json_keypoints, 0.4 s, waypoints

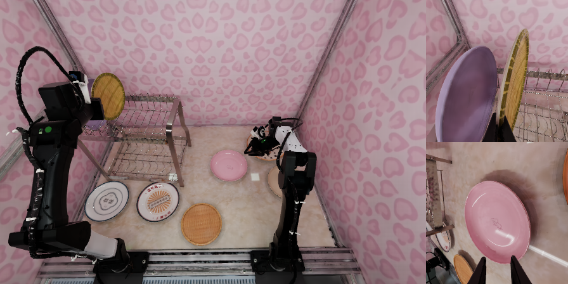R 453 -235 116, 11 63 -77, 8 -78 -63, 25. L 418 360 468, 91 20 -35, 16 -98 -13, 5. Camera -122 -60 890, 64 0 -77, -1 -100 -1
{"right": {"points": [439.5, -311.1, 207.6, 451.3, -217.9, 129.7, 455.1, -252.9, 101.4]}, "left": {"points": [308.2, 336.2, 510.6, 420.0, 347.7, 466.8, 415.9, 372.2, 470.0]}}

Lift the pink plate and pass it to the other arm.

{"right": {"points": [441.6, -322.1, 174.6, 439.0, -233.1, 91.0, 439.9, -270.1, 64.1]}, "left": {"points": [304.0, 345.0, 511.2, 415.9, 373.1, 476.7, 410.9, 391.9, 481.3]}}
